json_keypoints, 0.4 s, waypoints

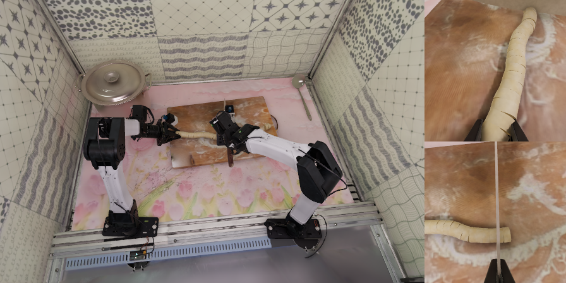R 342 -57 119, 64 2 -77, 6 -100 1, 3. L 390 161 34, 22 -85 -48, -97 -26 1, 26. Camera -185 20 944, 51 -1 -86, 1 -100 2
{"right": {"points": [265.0, -60.0, 211.1, 341.2, -45.5, 118.8, 342.5, -68.5, 119.2]}, "left": {"points": [363.1, 263.1, 92.3, 367.4, 155.5, 34.6, 412.1, 167.4, 34.3]}}

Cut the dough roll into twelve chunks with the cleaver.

{"right": {"points": [265.3, -61.1, 198.5, 340.2, -48.3, 105.1, 341.4, -68.3, 105.5]}, "left": {"points": [363.2, 263.0, 92.1, 367.8, 155.5, 34.3, 411.7, 167.1, 34.0]}}
